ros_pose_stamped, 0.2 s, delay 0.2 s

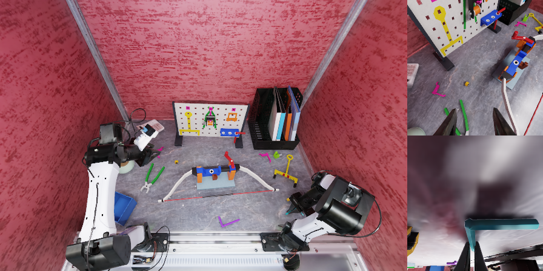R 123 -372 16, -18 39 -90, -92 -40 1, 5. L 290 255 295, 55 -54 -64, -71 -70 -1, 44. Camera -111 64 879, 63 -2 -77, -1 -100 2
right_pose: {position: {x: 0.1227, y: -0.3716, z: 0.0158}, orientation: {x: -0.816, y: 0.534, z: 0.188, w: 0.119}}
right_gripper: {position: 0.0046}
left_pose: {position: {x: 0.2897, y: 0.2553, z: 0.2952}, orientation: {x: 0.835, y: -0.351, z: 0.394, w: 0.159}}
left_gripper: {position: 0.0444}

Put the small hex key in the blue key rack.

right_pose: {position: {x: 0.1391, y: -0.3800, z: 0.0604}, orientation: {x: -0.836, y: 0.514, z: 0.138, w: 0.134}}
right_gripper: {position: 0.0000}
left_pose: {position: {x: 0.2857, y: 0.2181, z: 0.3018}, orientation: {x: 0.798, y: -0.474, z: 0.352, w: 0.124}}
left_gripper: {position: 0.0436}
